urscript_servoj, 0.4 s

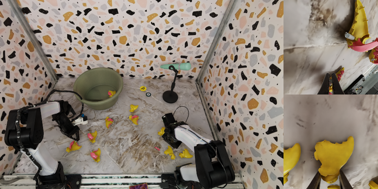R joints 14 75 34 -42 11 57, 203 -286 15, 16 -16 -97, -69 -73 0, 31. L joints 5 104 60 -68 17 42, 219 274 29, -31 -33 -89, -48 -76 45, 4. Camera -161 -72 876, 65 -4 -76, -2 -100 3
servoj([0.2515, 1.3156, 0.5896, -0.7371, 0.1889, 0.9955]) # right
rq_move(171) # right
servoj([0.0899, 1.8109, 1.0494, -1.1824, 0.2946, 0.7250]) # left
rq_move(244) # left

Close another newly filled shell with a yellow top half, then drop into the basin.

servoj([0.2781, 1.2713, 0.6560, -0.8663, 0.1802, 1.0489]) # right
rq_move(255) # right
servoj([0.0684, 1.7477, 1.0790, -1.2492, 0.3205, 0.5887]) # left
rq_move(255) # left
